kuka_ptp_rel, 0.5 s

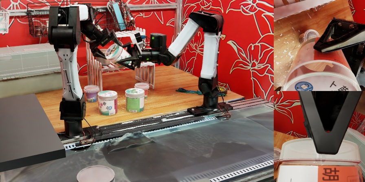R joints 36 88 33 58 -45 -22, 253 21 221, 17 98 4, 90 -17 40, 81. L joints -30 81 78 -55 34 -20, 250 55 250, 12 -72 -68, -37 -67 64, 84. Camera -1078 549 550, 86 -40 -33, -42 -91 0

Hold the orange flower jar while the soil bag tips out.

R: PTP_REL {A1 0.12, A2 -0.04, A3 -0.09, A4 0.41, A5 -0.04, A6 -0.25}
R: GRIP(91.4)
L: PTP_REL {A1 0.08, A2 -0.08, A3 0.04, A4 0.05, A5 0.20, A6 -2.74}
L: GRIP(69.9)
